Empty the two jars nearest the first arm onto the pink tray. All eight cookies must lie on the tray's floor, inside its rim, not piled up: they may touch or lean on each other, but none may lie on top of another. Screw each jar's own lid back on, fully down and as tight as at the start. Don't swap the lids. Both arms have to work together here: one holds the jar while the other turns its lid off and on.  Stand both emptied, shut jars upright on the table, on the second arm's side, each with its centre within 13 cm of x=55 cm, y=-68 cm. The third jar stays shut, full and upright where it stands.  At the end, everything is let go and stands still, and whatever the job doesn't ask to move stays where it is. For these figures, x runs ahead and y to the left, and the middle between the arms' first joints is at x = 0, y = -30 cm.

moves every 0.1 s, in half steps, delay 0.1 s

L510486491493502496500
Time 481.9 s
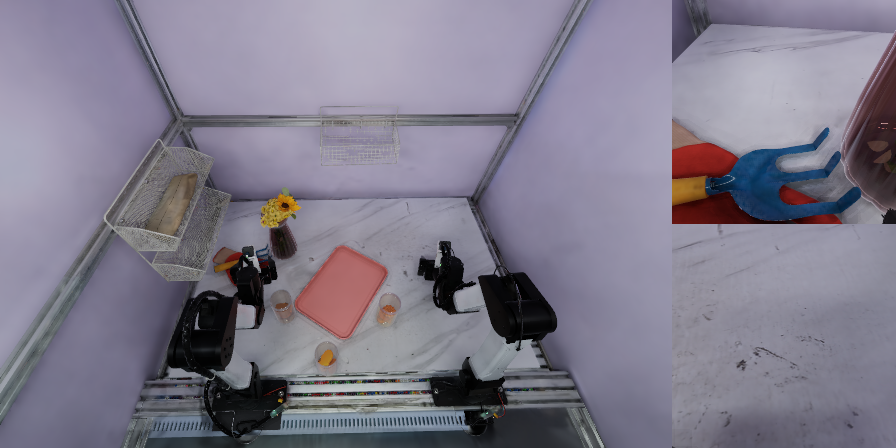C551 R594716391511546588599495490094 L433705381477534591597505522095

L519470483486506491500
L540428463469512481500
L560396449453516469500
L578390427431520466500
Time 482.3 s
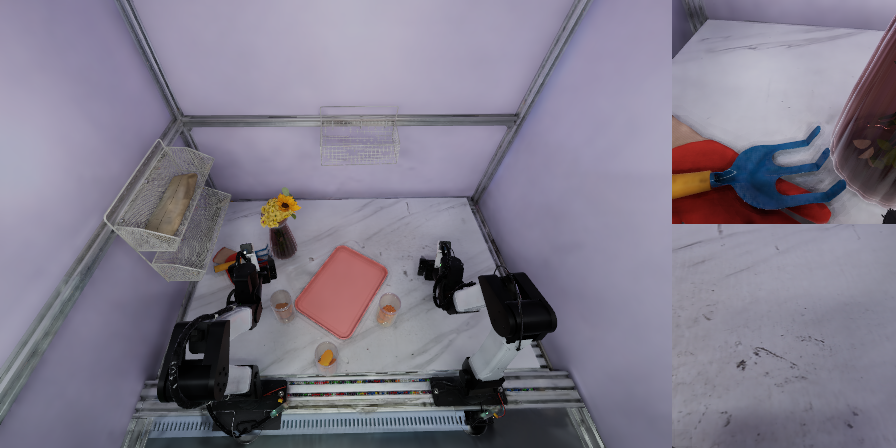C551 R594716391511546588599495490094 L435695379481539590598502519095

L587422401409520464500
L592466369380518467500
L595470340367514469500
L586488318360504475500
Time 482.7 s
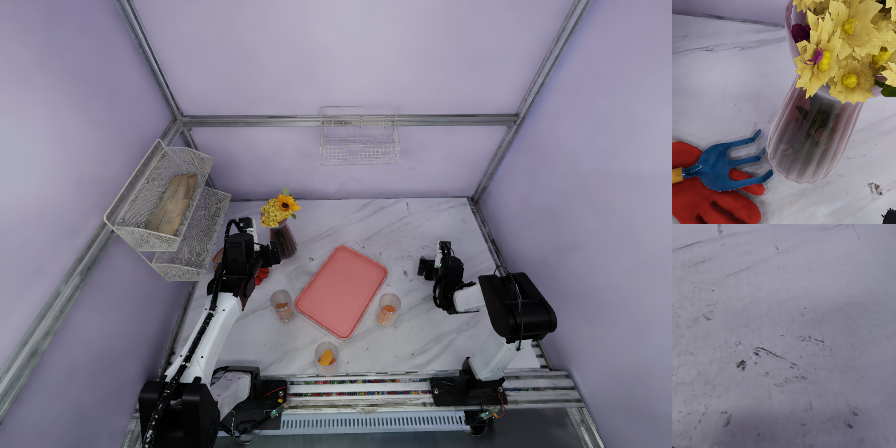C551 R594716391511546588599495490094 L447673374497560580599492510095

L575510301358496483500
L554540301365490494500
L533554311379484503500
L508546346408484509500
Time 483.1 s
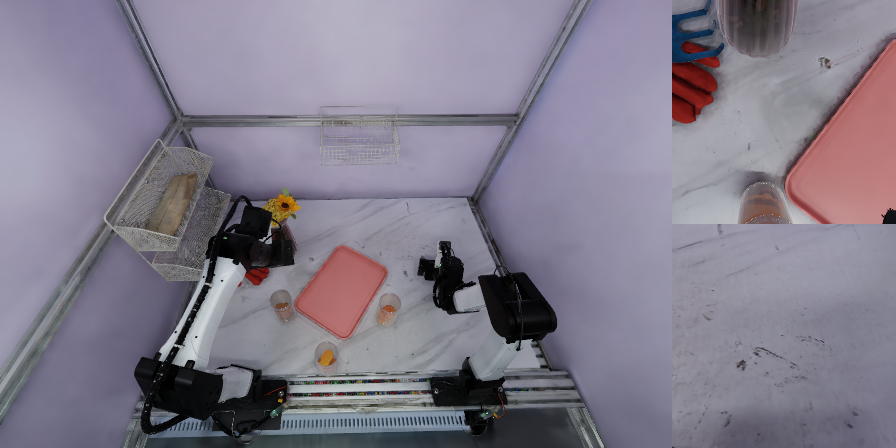C551 R594716391511546588599495490094 L460670357507592538599488511095

L497524387435484509500
L492504430464488507500
L493496458480492504500
L495496473489494502500
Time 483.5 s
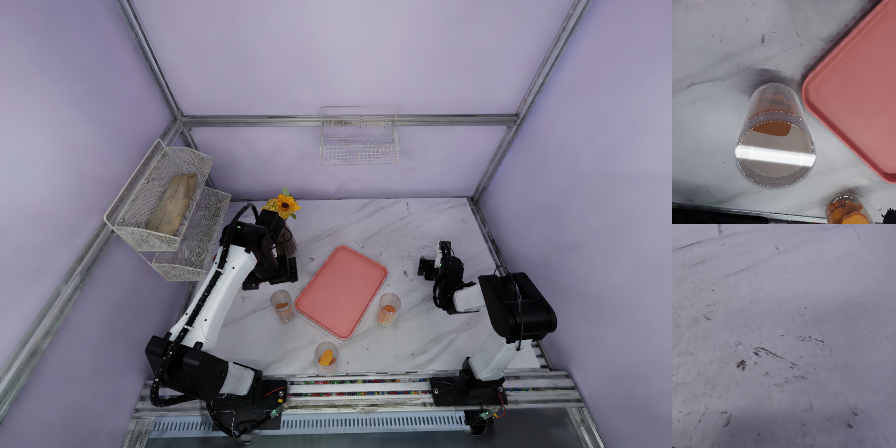C551 R594716391511546588599495490094 L461674343503600509598496519095

L496494480493496502500
L497494484493496502500
L497494484495498502500
L498494489
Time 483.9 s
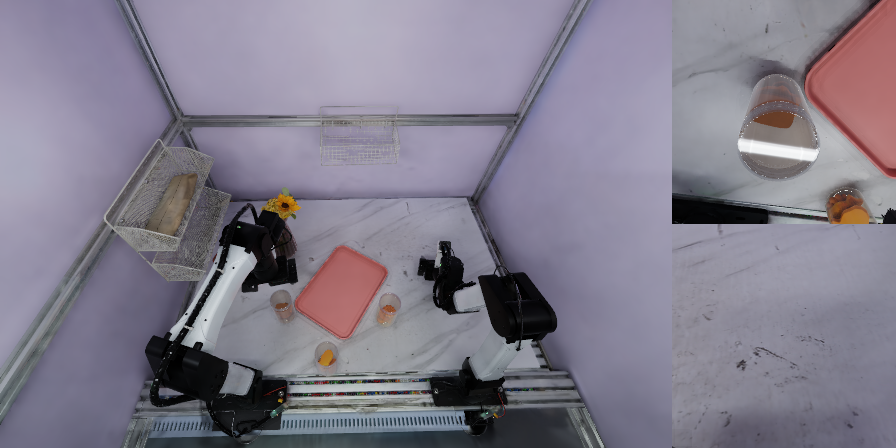C551 R594716391511546588599495490094 L461674342502600507598496520095

L498496493
L499498497
hold
hold
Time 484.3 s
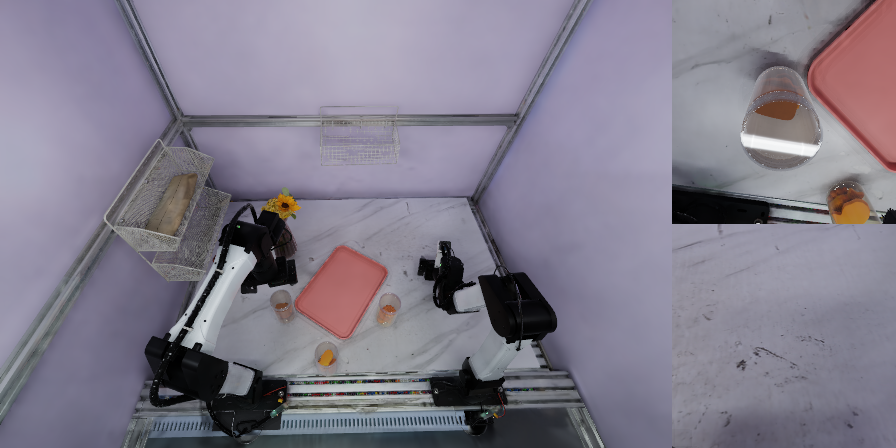C551 R594716391511546588599495490094 L461674340502600505598497521095

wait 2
R494480500504496499500 L499512502
R489460501510492501500 L499522502497500501500
R477412500520482503500 L499550502
R464370500532474505500 L499574502493500502500
R460362501534472505500 L499588504493500502500
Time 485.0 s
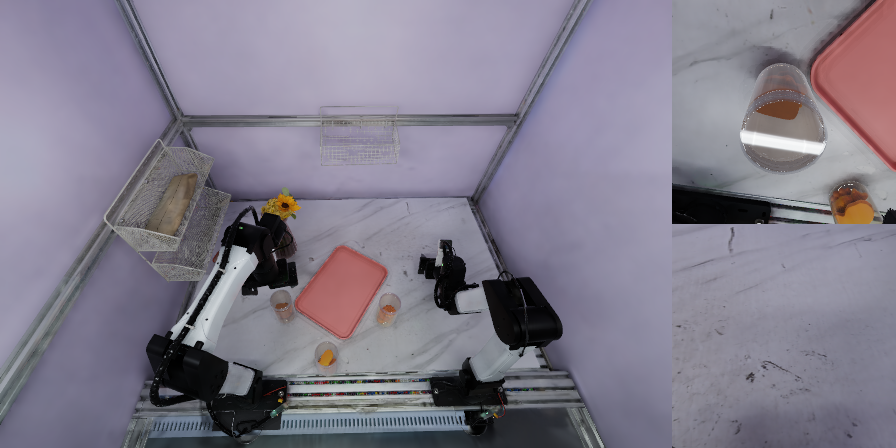C551 R592709392507541591600496494094 L461678340501600502598498521095

R460378499528472505500 L501586511497500501500
R470426496516478503500 L501576515
R477452499508482503500 L502568518500500500500
R485472501504488501500 L502550518
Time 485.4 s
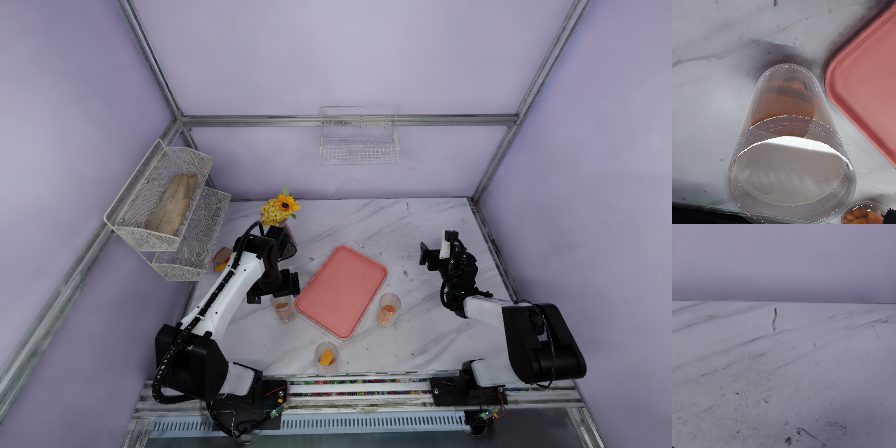C551 R587691391495526596600499505094 L461690339500600498598501521095

R492478504504492501500 L501538515
R496478507504496499500 L499526508
R497476508506498500500 L499518504
R497476508506498500500 L497514501
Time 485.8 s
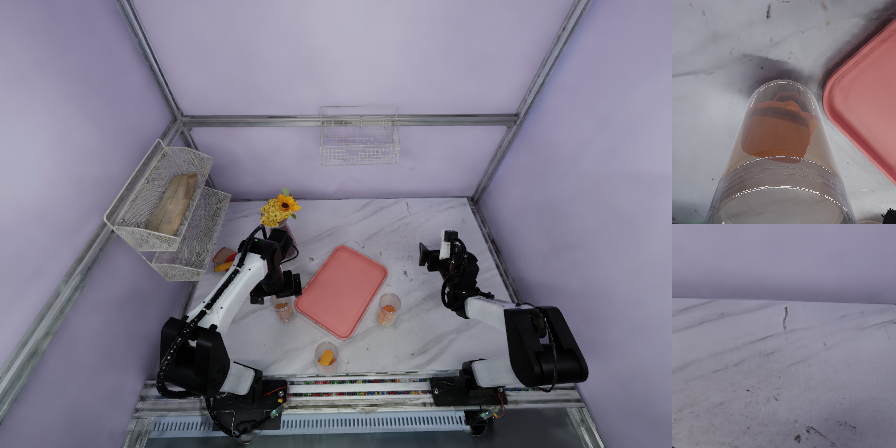C551 R586691391492527596600500509094 L462695341500600499598500521095

R497474508506498500500 L496512499
R498476506 L495512496
R499482504 L495512496
R502492501 L497510497
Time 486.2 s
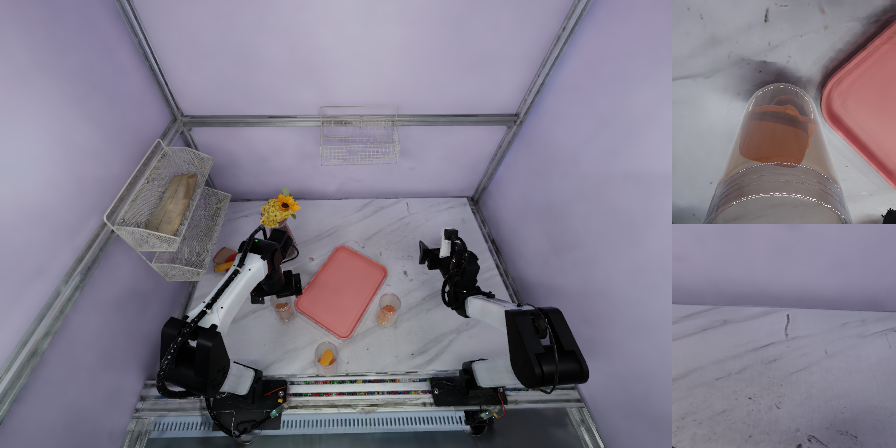C551 R586688392491525597600500510094 L462695341500600499598500521095

L499506497
hold
hold
hold
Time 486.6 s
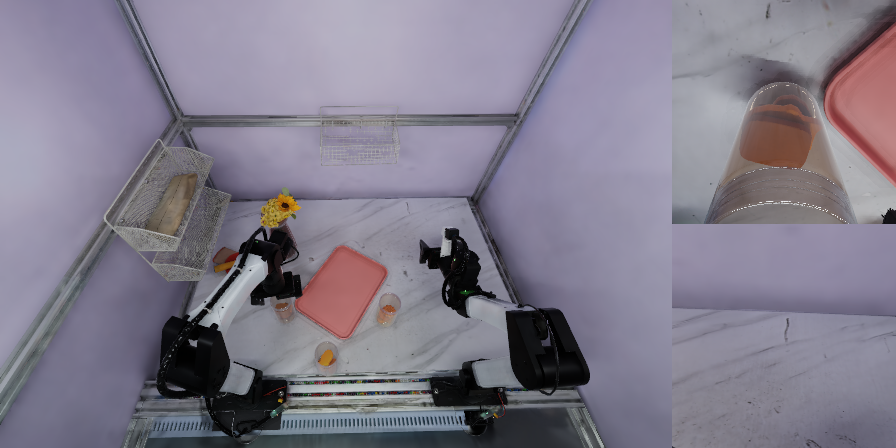C551 R586688392491524597600499510094 L461696341500600499598500521095

hold
L500500500499500502460
L500500500499500502460
L500500500500500500476
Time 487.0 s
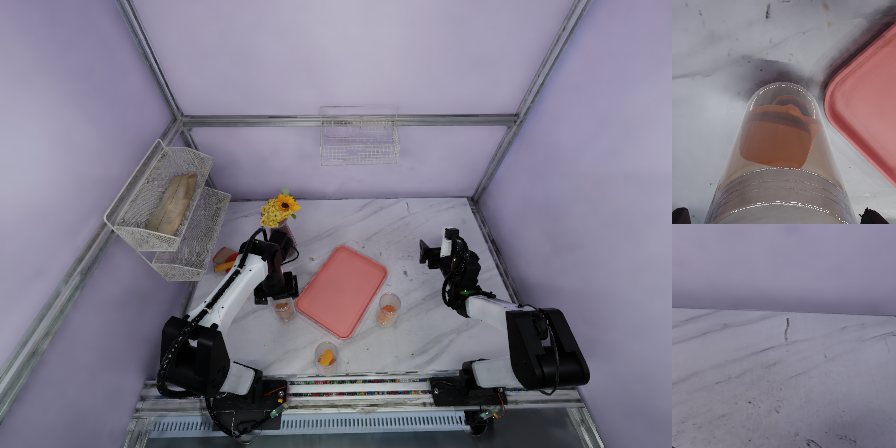C551 R586688392491524597600499510094 L461696341500600499598500521071

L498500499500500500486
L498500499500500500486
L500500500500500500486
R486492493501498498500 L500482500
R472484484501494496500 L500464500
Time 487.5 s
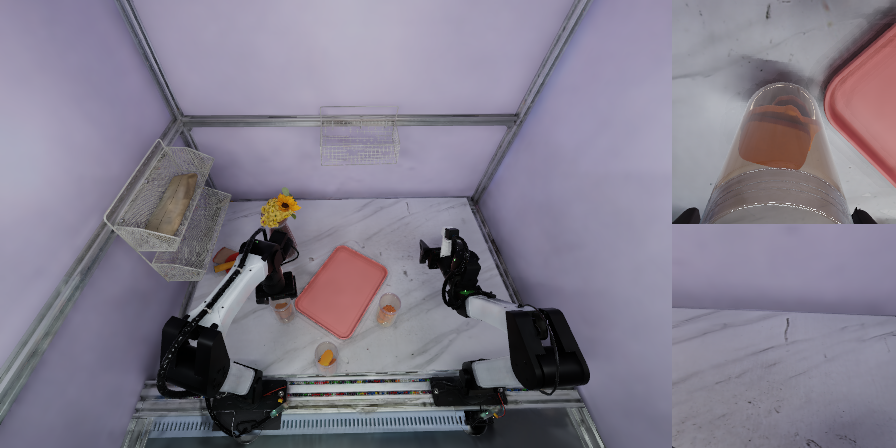C551 R586688392491524597600499510094 L461696341500600499598500521066

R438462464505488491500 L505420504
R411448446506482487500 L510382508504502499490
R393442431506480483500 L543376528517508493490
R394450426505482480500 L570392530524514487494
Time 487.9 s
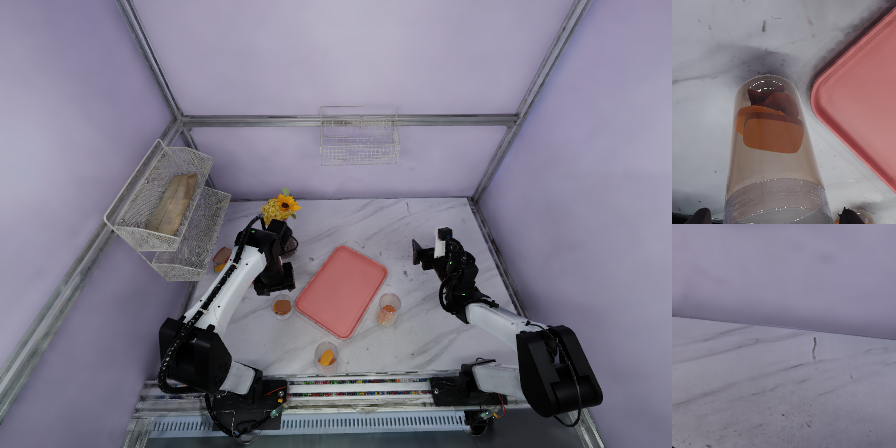C551 R574678386482518597598496519094 L463684345501600503598498520054

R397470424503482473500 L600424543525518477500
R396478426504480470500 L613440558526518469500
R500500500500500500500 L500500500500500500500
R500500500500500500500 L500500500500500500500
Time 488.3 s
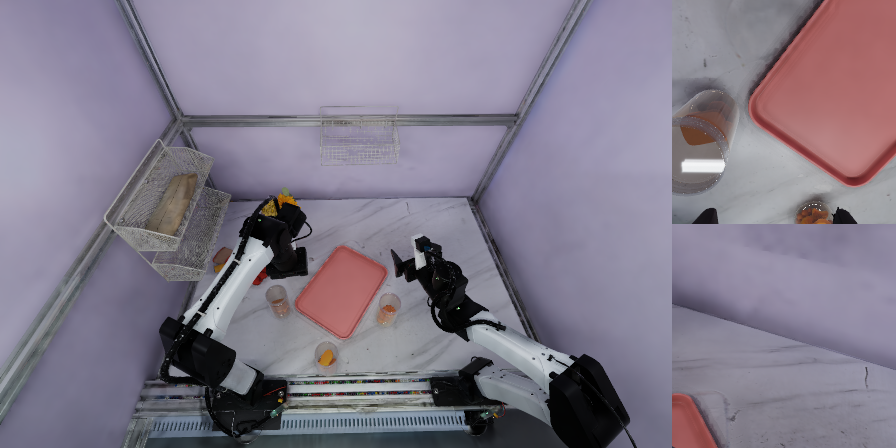C551 R554669373467515593592485535094 L476673350510598515599489508051

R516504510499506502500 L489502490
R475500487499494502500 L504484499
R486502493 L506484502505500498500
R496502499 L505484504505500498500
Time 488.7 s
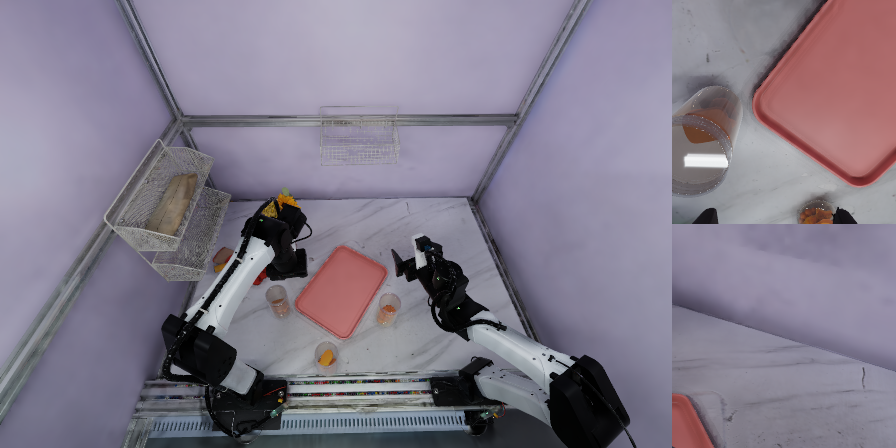C551 R556669374469515594593485533094 L474675349507599511599491510051

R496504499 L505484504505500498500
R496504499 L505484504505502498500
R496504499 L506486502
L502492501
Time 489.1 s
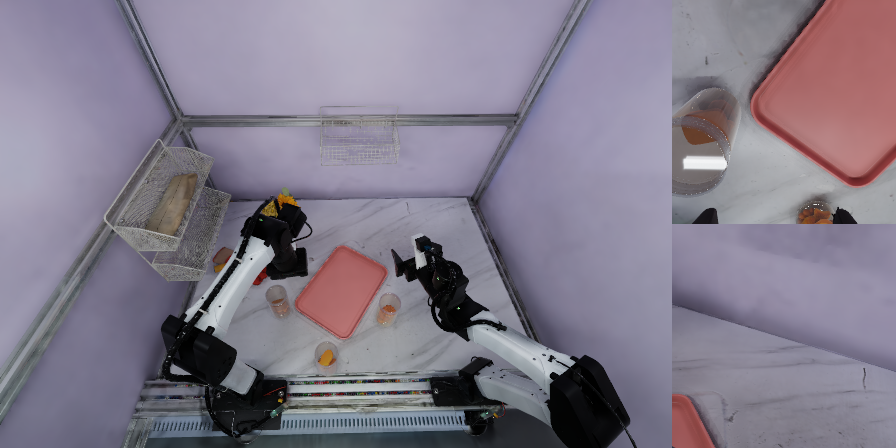C551 R556669374468515594593486534094 L474674350508599513599491510051

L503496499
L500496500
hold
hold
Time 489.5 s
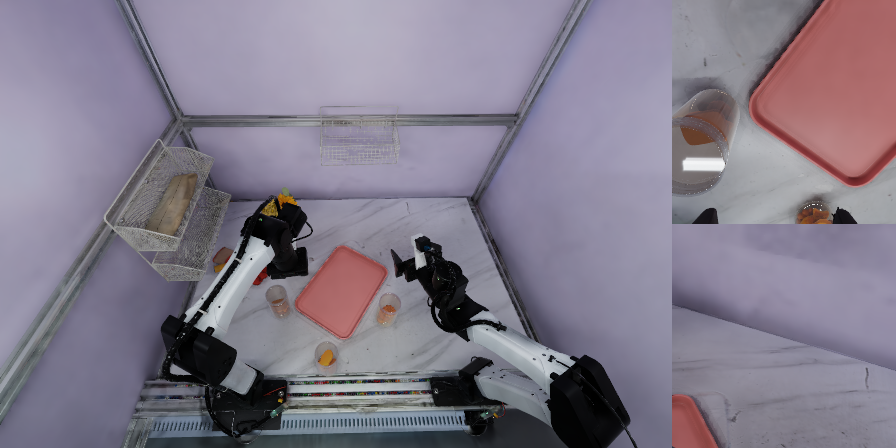C551 R556669374468515594593486534094 L474673350508599513599491509051

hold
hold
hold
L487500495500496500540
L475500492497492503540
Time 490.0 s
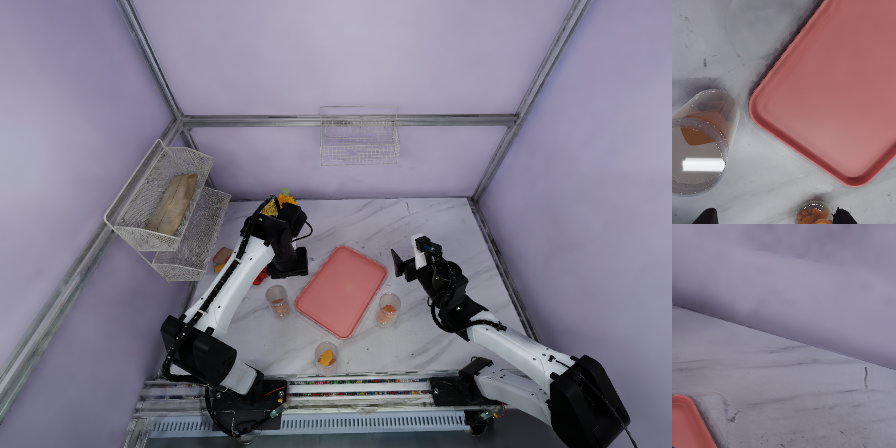C551 R556669374468515594593486533094 L475673350508599513599490509061

L447502482489484507524
L422508475482476511500
L416512473480474510500
L424510470480476510500
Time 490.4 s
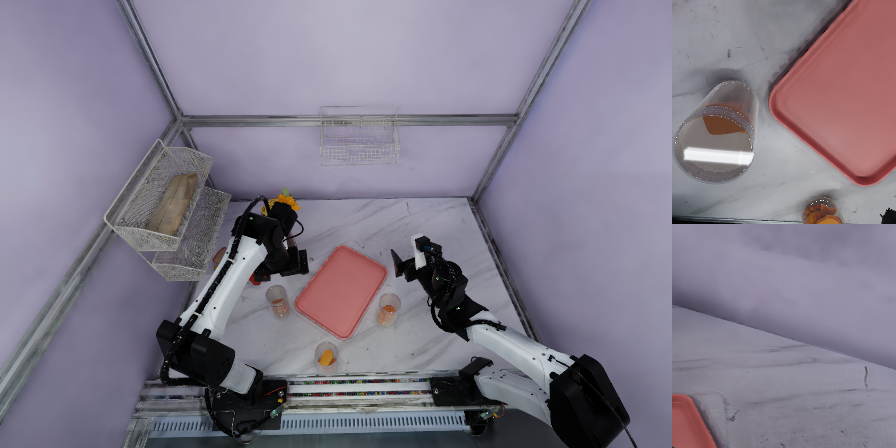C551 R556669374469515594593486533094 L467673349506599510598493518094

L446510473485484507500
L460510476485490506500
L477510481490496505500
L486510485490498503500
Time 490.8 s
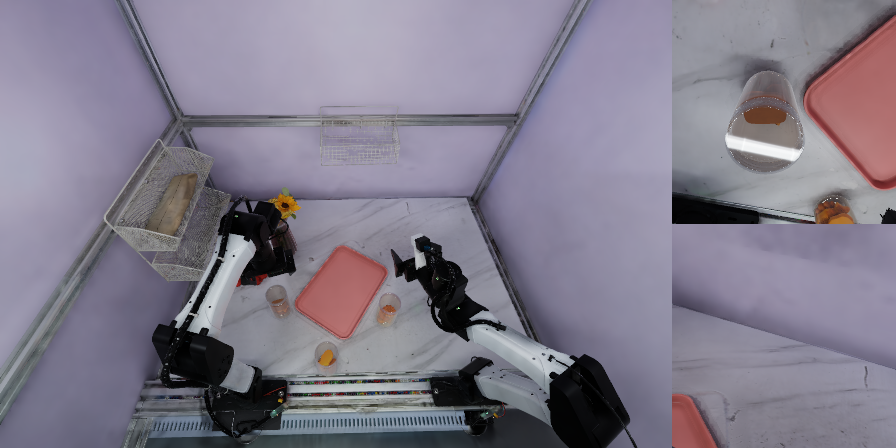C551 R556669374469515594593486533094 L459673347502600506596496528094

L491510489492500504500
L492510491495500502500
L492510491
L494510494
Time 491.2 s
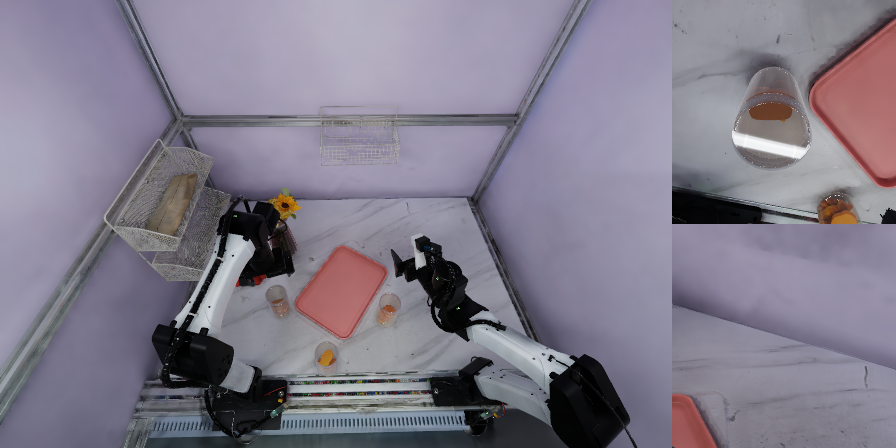C551 R556669374469515594593486533094 L459673346502600505596497528094

L494510494
L495506496
L497504497
hold
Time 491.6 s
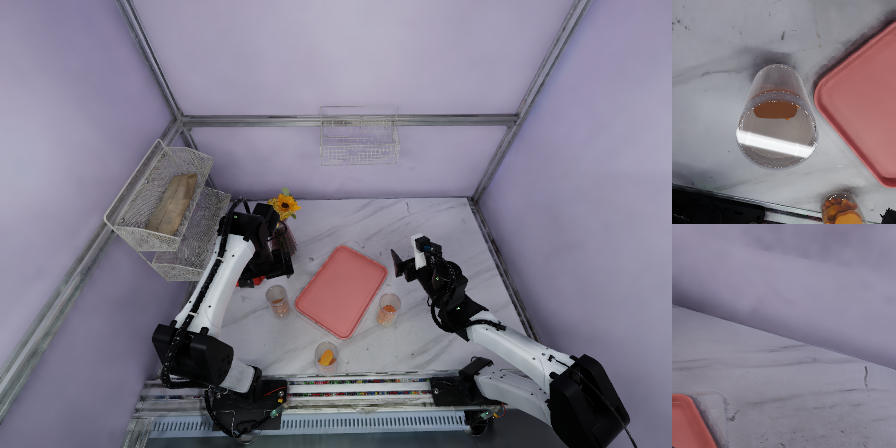C551 R556669374469515594593486533094 L458674345501600503596498529094

hold
hold
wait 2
L500510500
L500522500497500501500
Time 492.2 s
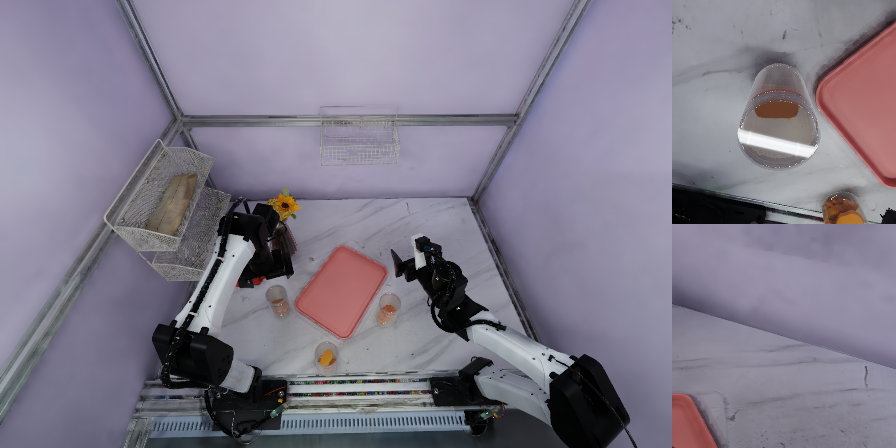C551 R556670374469515594593486533094 L458674345501600503596498528094

L499546502
L499566508498500499500
L500578513500500500500
L502580520
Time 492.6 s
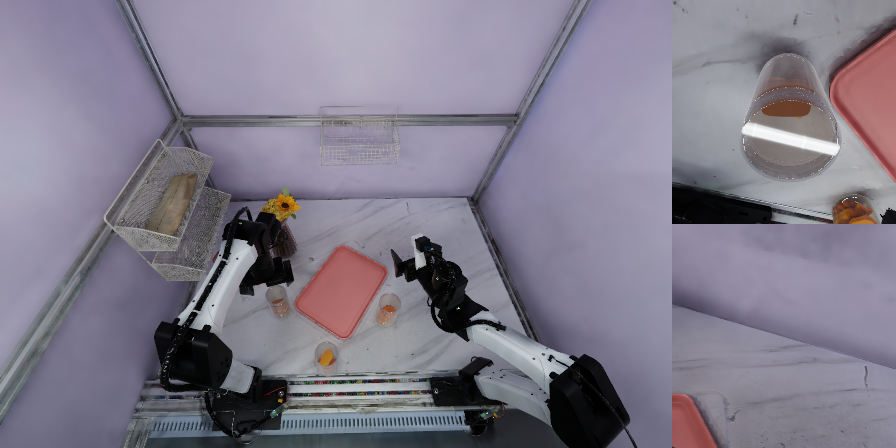C551 R556669374469515594593486533094 L457682342500600497596501529094

L505570523507500498500
L504560525507500498500
L504538527509500499500
L504526525509500499500
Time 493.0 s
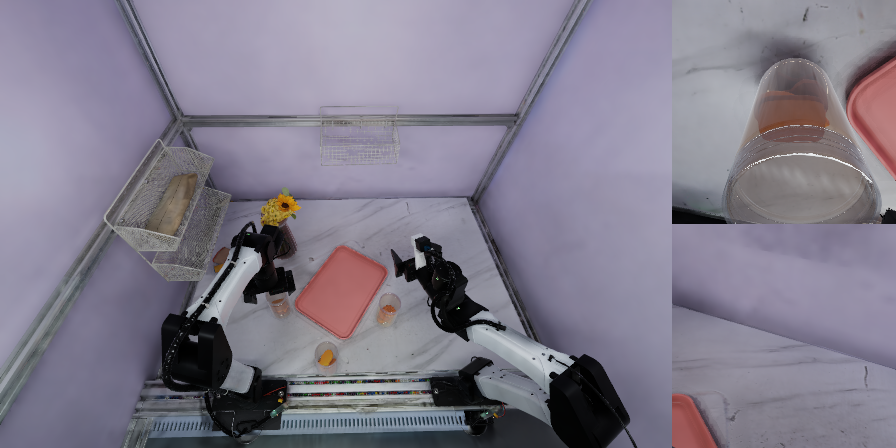C551 R556669374469515594593486533094 L456694342499600494596502529094

L503514522507500498500
L503508516
L504504514
L503506510
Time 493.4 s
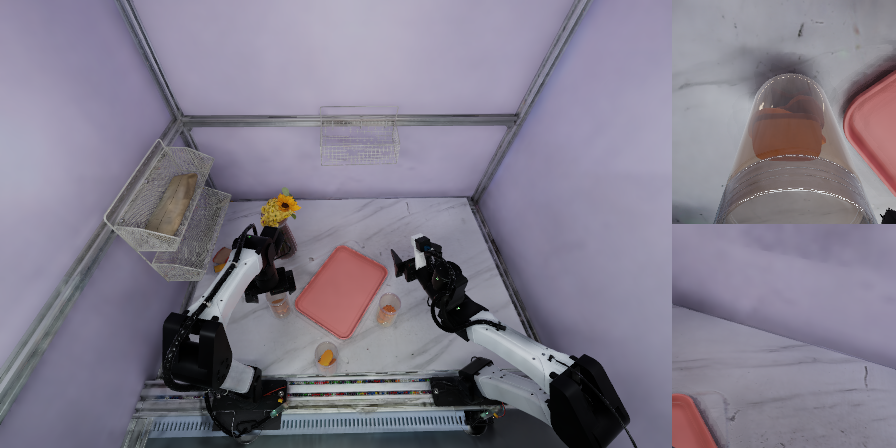C551 R556669374469515594593486533094 L457696343500600497596501529094

L503504510
L504504508
L502504507
L502504505
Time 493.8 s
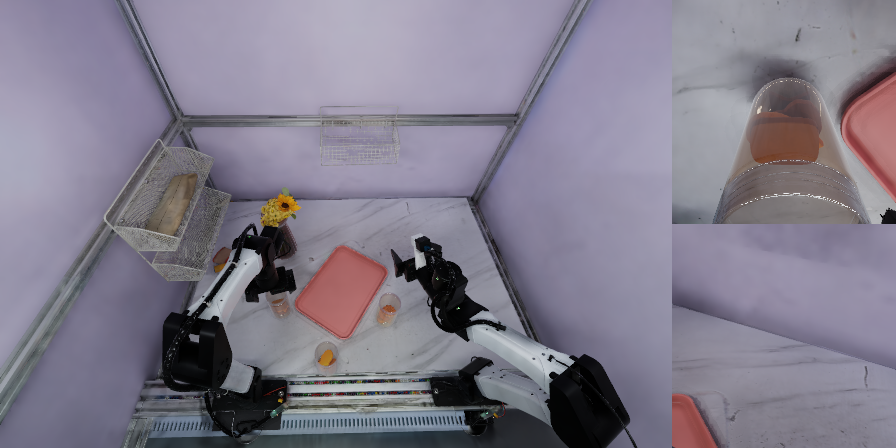C551 R556669374469515594593486533094 L457696344500600498596501529094

L501504503
L501504503
hold
hold
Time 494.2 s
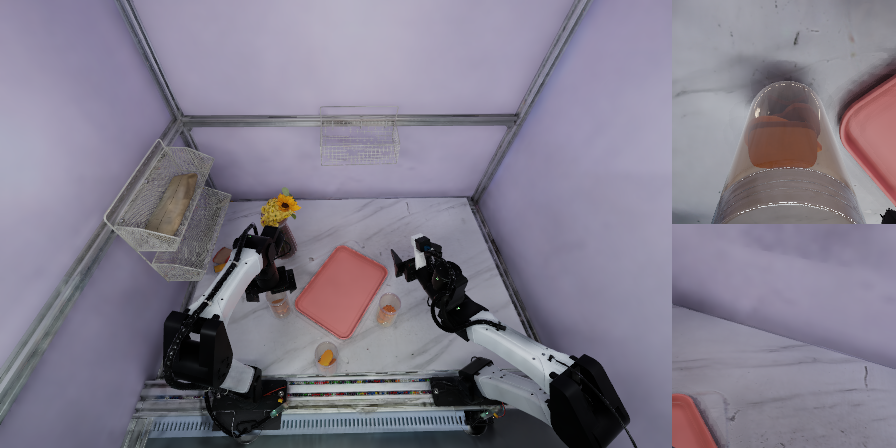C551 R556669374469515594593486533094 L457696345500600498596501529094

hold
hold
hold
L501500498500500500460
L501498498500500500460
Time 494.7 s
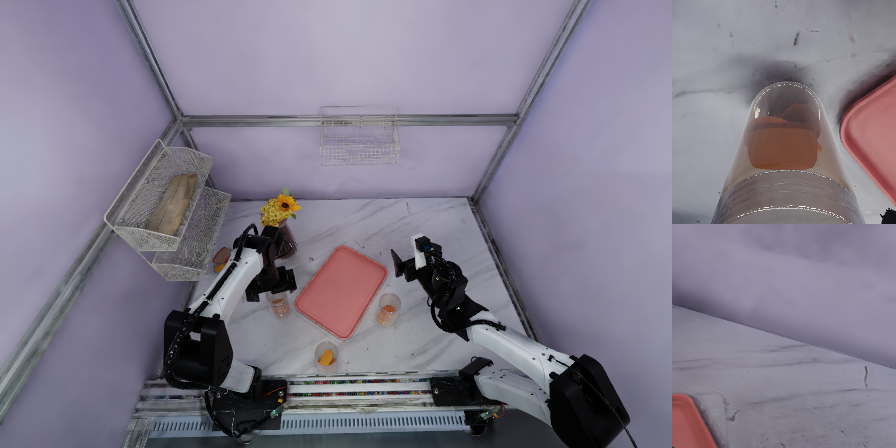C551 R556669374469515594593486533094 L457697345500600498596501529084

L501498498500500500476
L501498498500500500486
L501498498500500500486
L501500498500500500486
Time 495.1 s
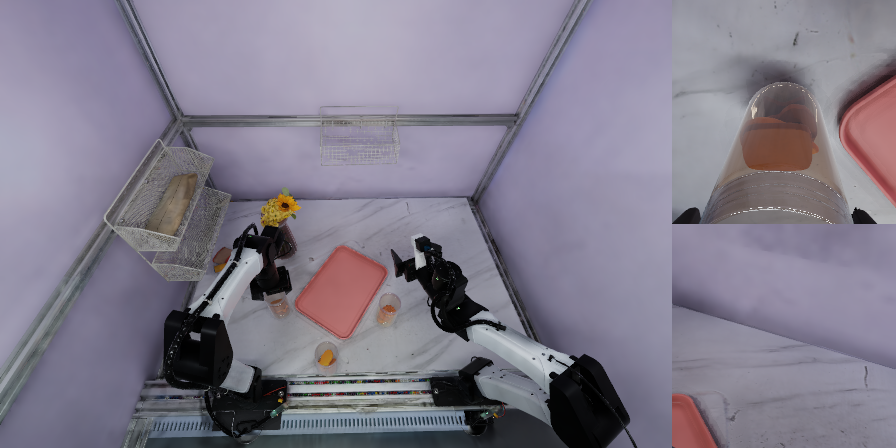C551 R556669374469515594593486533094 L457697345500600498596501529066

L500482500
L500464500
L508418503502502501490
L514382509504502499490
R485502488504494495500 L550380521515510493490
R472502478505488491500 L584398527523518489490
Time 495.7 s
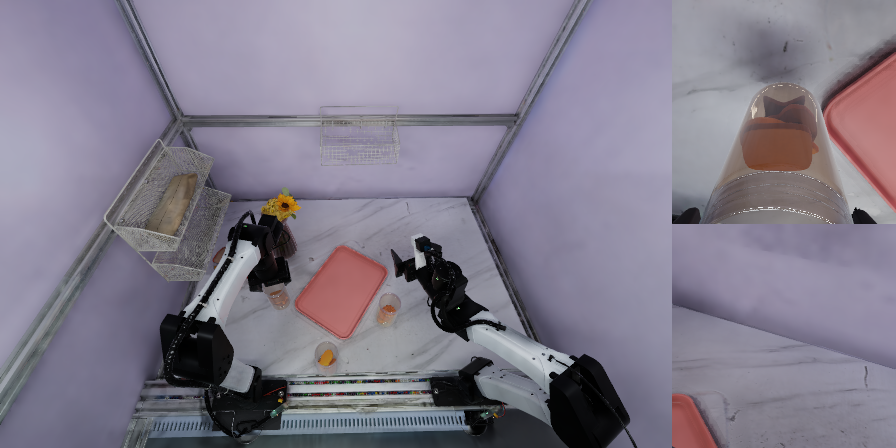C551 R555670374468515594593486534094 L458684348501600503596498528066

R437506451513476481500 L616428531524526479490
R411502431520468473500 L630442547527526469490
R392498414527462469500 L632448558527526459490
R390492414534462467500 L639446569526526450490
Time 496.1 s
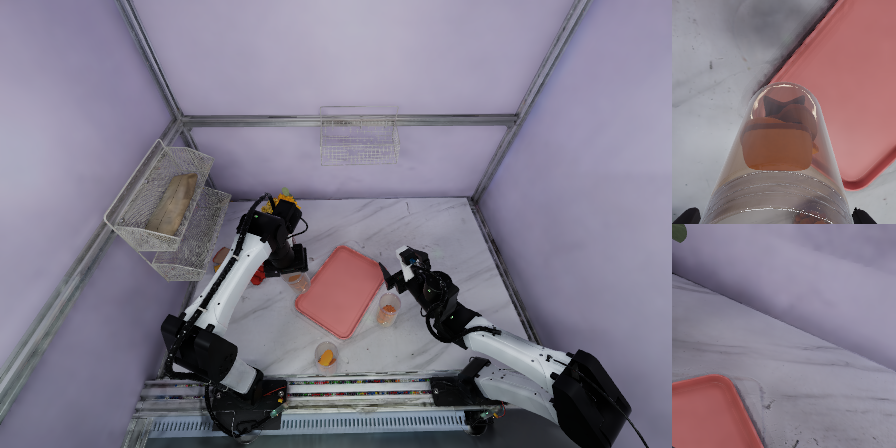C551 R543673365455516588584476548094 L475672352511598514598487511066

R389490436538468471500 L629446568522524448490
R385496458538472475500 L620448563518524449490
R398494507533484484500 L593456545512520460490
R409474543530492498500 L571462533511518468490
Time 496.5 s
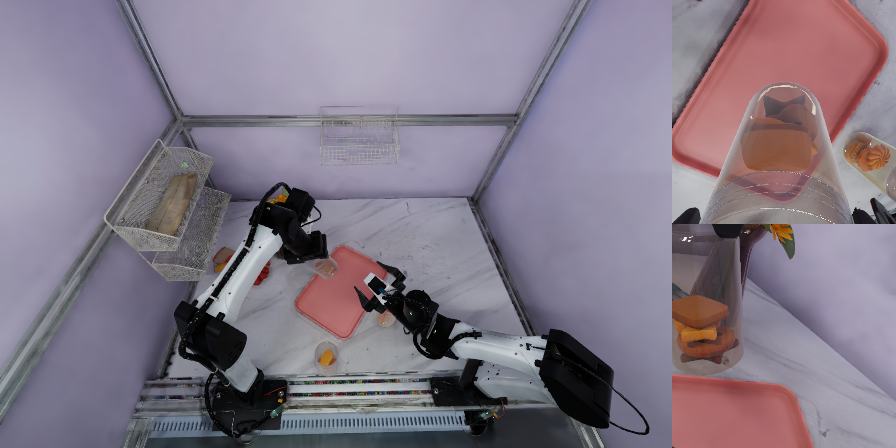C551 R523679352438515577565455561094 L491667361533593518594467501066

R418446571528498512500 L550468521510514478490
R423440581525500519500 L535472514510510484490
R439448574521500520500 L528476512508508488490
R448458565516500516500 L523478512510506489490
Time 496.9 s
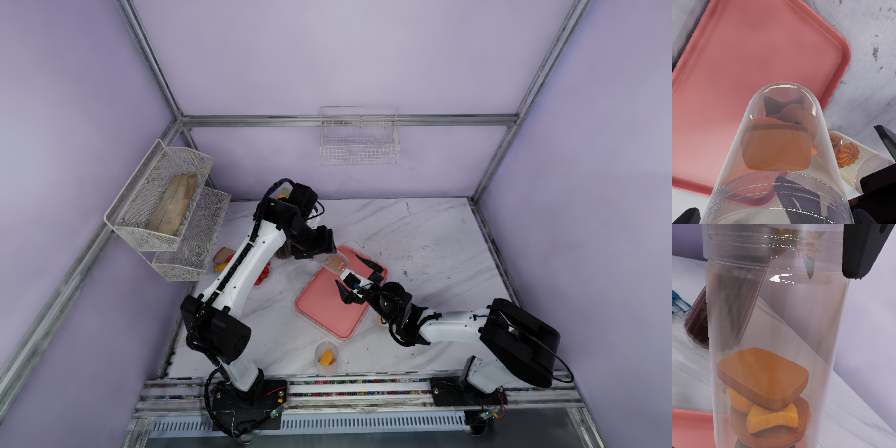C551 R509680362437509577563448558094 L496666363540590517592460497066

R464464543513498513500 L521480512510506491490
R473464531511498510500 L521482512510504491490
R485470520508498509500 L518482510507504492490
R490476516506500506500 L512486508506502494490
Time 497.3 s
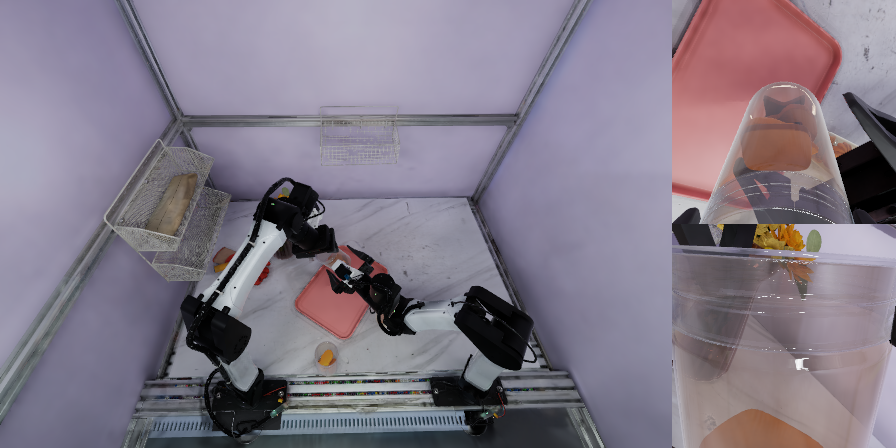C551 R504678367436503577565448556094 L497665363543589518590458495066

R495478513504500506500 L506492506
R496480511
R496482511
R496482511
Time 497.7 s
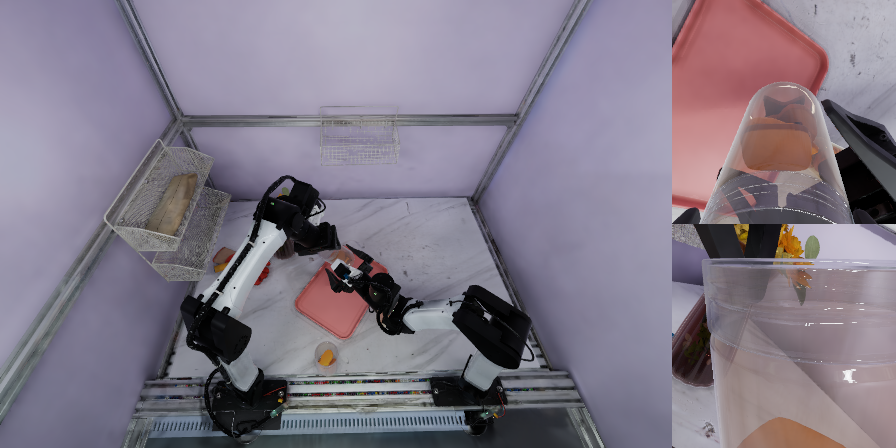C551 R503677368436502577565448555094 L499663365545587520589456493066

R497486509 L499502497
R498492506 L499502497
L497502497
L499502497
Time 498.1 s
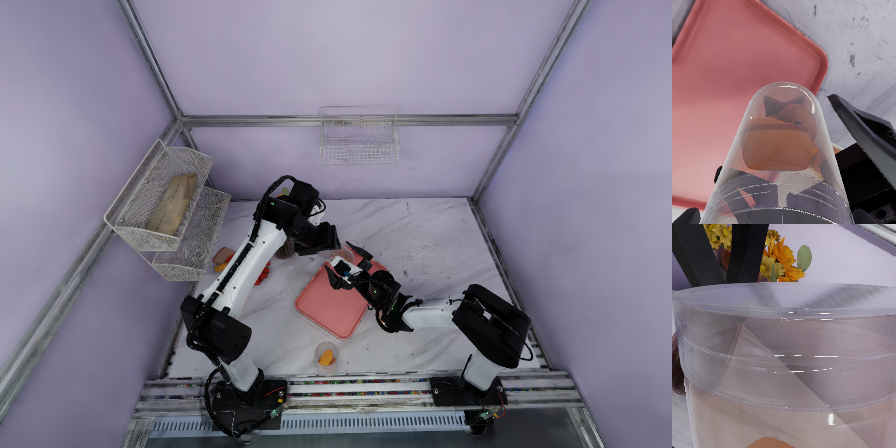C551 R503675369436500577566449554094 L499663365545587520589456493066

L499502497
L499502497
L497502497
R500502500500500500460 L497502497
R500502500500500500460 L499502497
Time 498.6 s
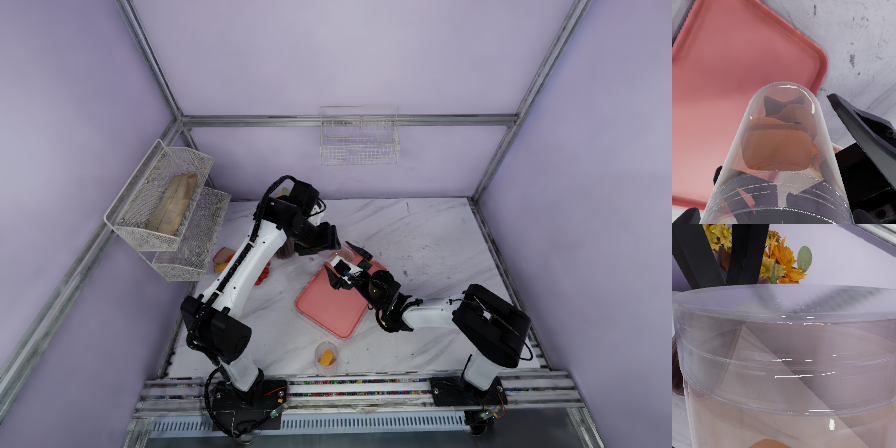C551 R503675369436500577566449555085 L499663365545587520589456493066

R500502500500500500477 L499502497
R500500500498500499488
R500500500498500499489
R500500500498500499489
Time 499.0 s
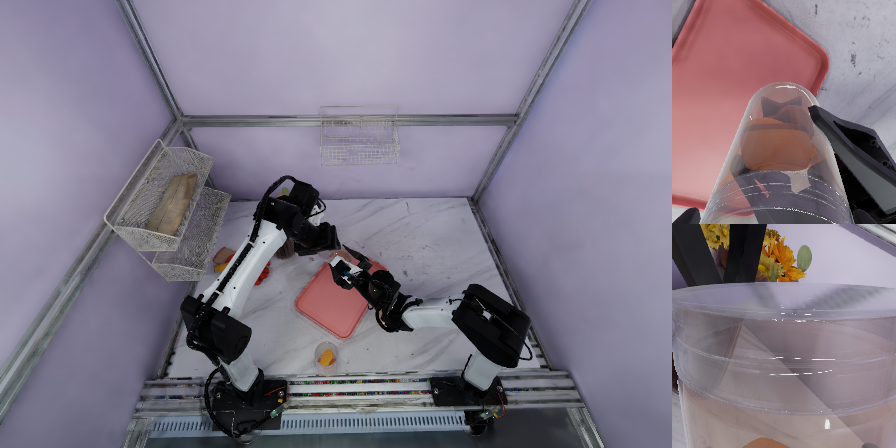C551 R503675369436500577566448554064 L498663365545587520589456493066

L499502497487480495490
L499500497476458490490
L499500497456420481490
L500500500440390473490
L501498498429370467490
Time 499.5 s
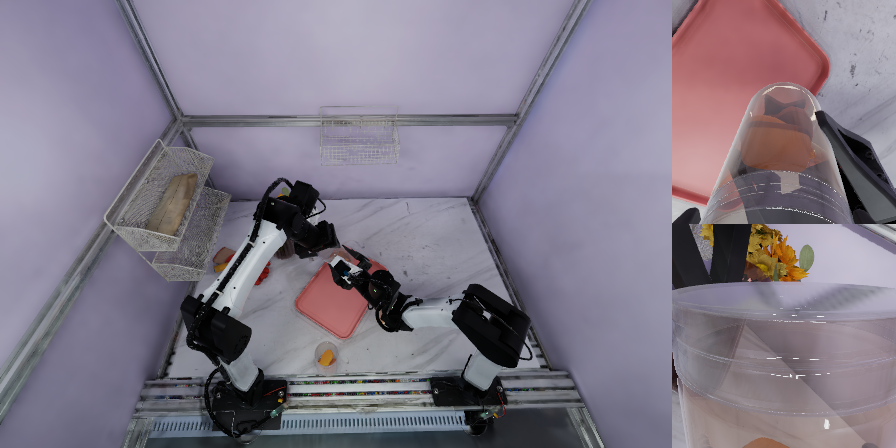C551 R502675369436500577566449555064 L498663365544588520587453516066

L503498499424358463490
L503498499428364465490
L503498499431372466490
L504498499448402474490
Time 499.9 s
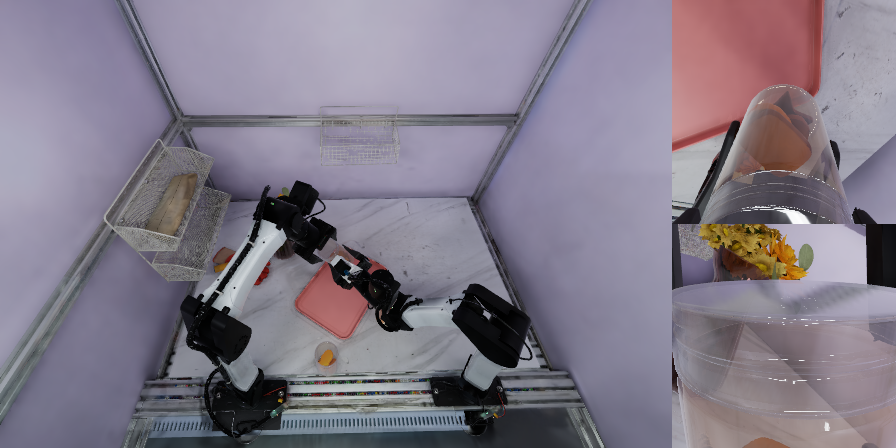C551 R503675369436500577566450555064 L498663365544588519549458576066

L504496499460426480490
L504496499475454487490
R501496498 L505496498484474490490
R499496497 L505496498492486493490
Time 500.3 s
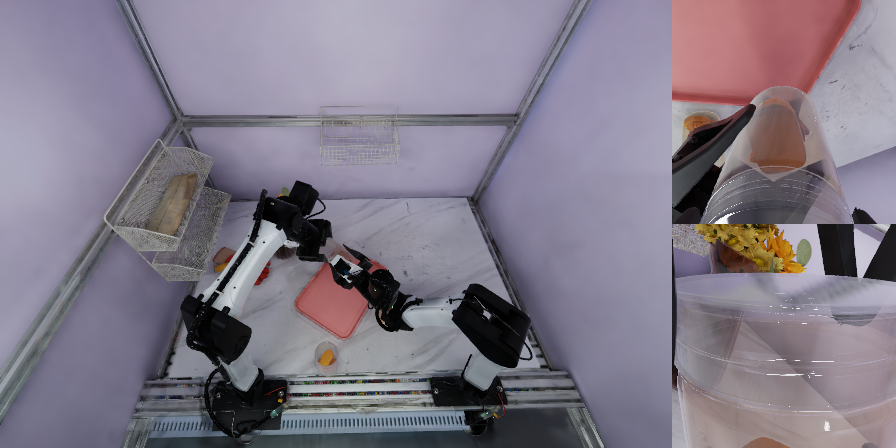C551 R503676370437501578567449555064 L497664365544588519516471595066

R499496497 L505496498495492496490
R501496498 L501490496497496497490
R501496498 L499486496
R499496497 L492472493
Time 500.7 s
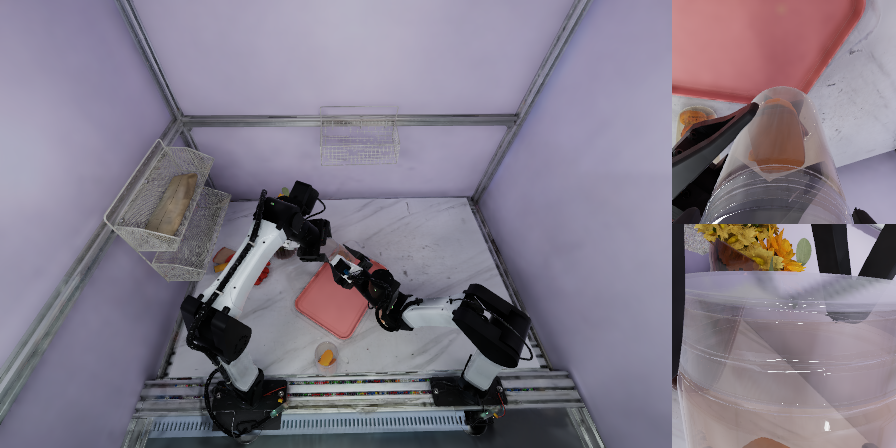C551 R503676370437501578566449555064 L497664365544588519511473596066

R499496497 L483458488
L475446485
L474442485
L472458484
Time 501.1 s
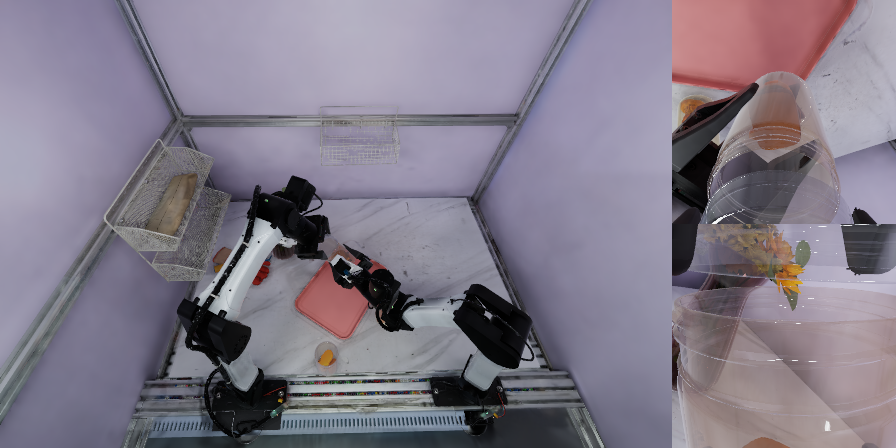C551 R503675370437501578566448554064 L497656364546586521510471595066

L473482486492500504490
L480506489489502507490
L486512493492502506490
L488512498494502506490
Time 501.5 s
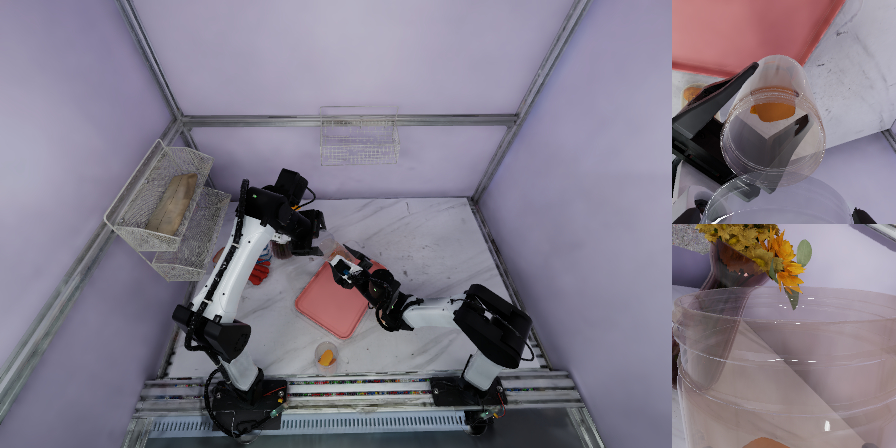C551 R503675370437501578566448554064 L494651362547586521510471595066

L489510501494500504490
L489510501496500505490
L490508503
L492506504
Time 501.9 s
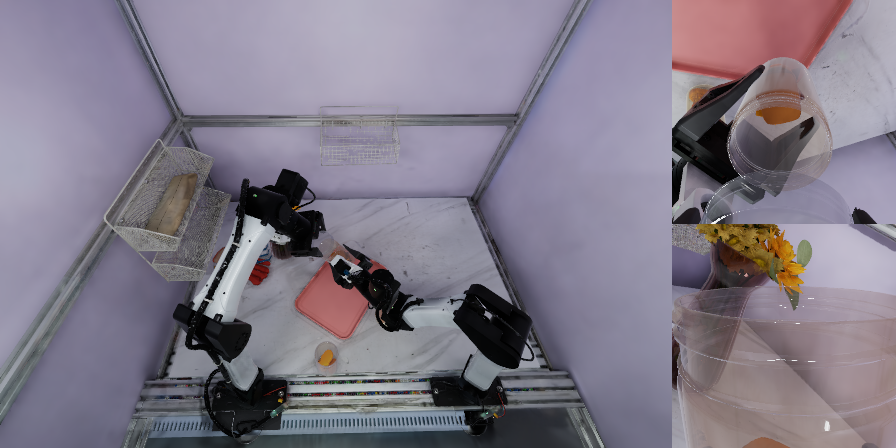C551 R503675370437501578566448555064 L494651362547586520510473596066

L495504502
L495502502
L496500501
hold
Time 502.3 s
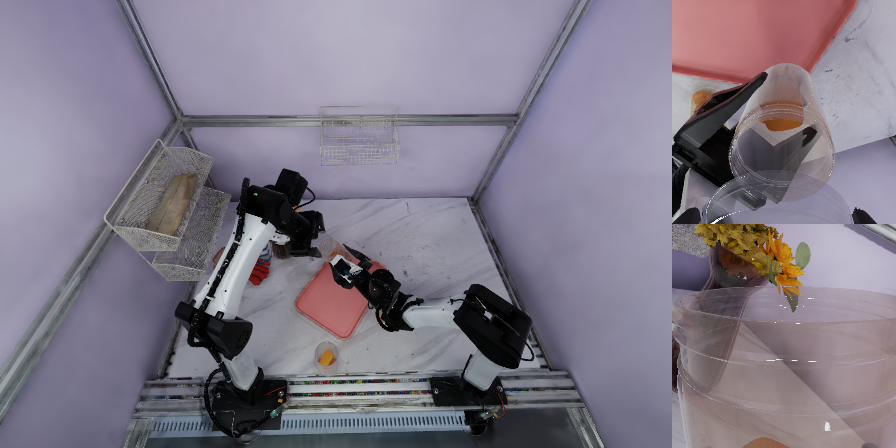C551 R503675370437500578566449554064 L493652362546587518511474596066

hold
R500504500
R506508502490500503490
R511512506480500508490
R514528503456494517490
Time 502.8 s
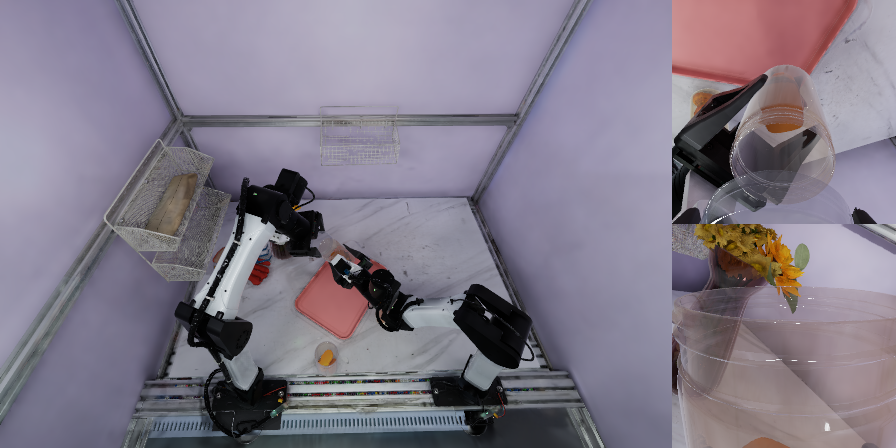C551 R503675370437500577567451555064 L493652362546587519511474596066

R515540499437490523490
R511550487420482523490
R502560475409476524490
R490570463401472517490
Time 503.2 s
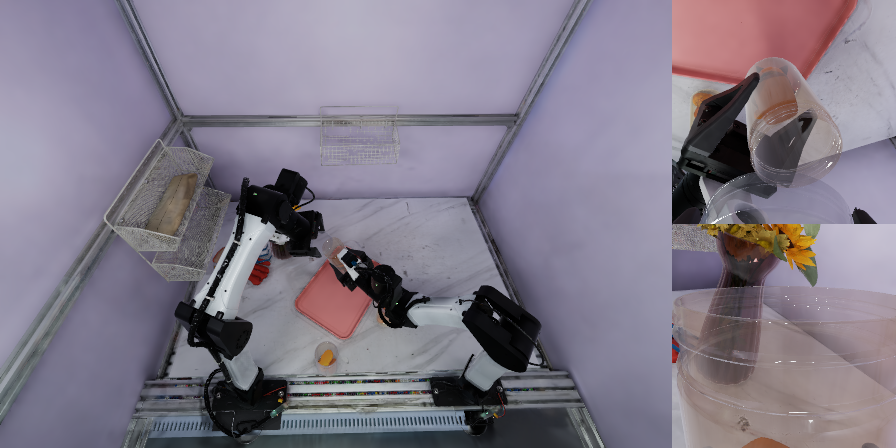C551 R504680369432513572568475569064 L493652362546587519511474596066

R481574456396472513490
R478574448394476506490
R482574443392480501490
R482580443389488496490
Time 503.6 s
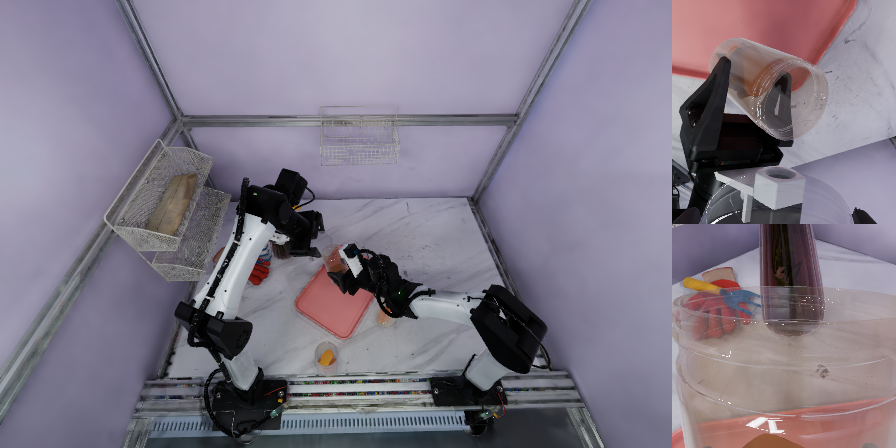C551 R501688364422536551559516579064 L493652362546587519511474596066

R483590445387496491490
R483594452383510489490
R483588456383522489490
R482568466387536497490
